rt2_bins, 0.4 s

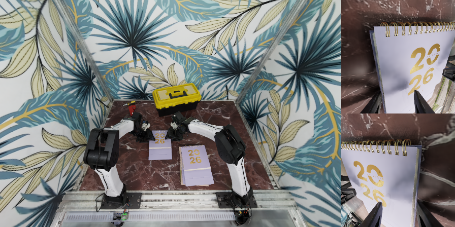R 348 55 26, -2 54 -84, -1 -84 -54, 49. L 338 179 29, 0 -53 -85, 3 -85 53, 47. Camera -35 58 797, 62 -2 -78, -1 -100 1

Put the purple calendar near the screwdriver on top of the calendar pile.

0 131 106 121 118 130 124 122 132 116 121 137 131 122 127
